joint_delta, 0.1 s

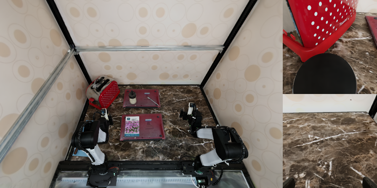R joints 3 90 23 44 7 1, 391 -310 89, 91 -9 -39, -9 -100 3, 93. L joints 5 101 15 64 -4 -2, 368 343 51, 92 13 -37, 14 -99 0, 44. Camera -105 66 907, 63 0 -77, 0 -100 0

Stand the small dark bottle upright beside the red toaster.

R531509557418484484488 L501496502490502501517
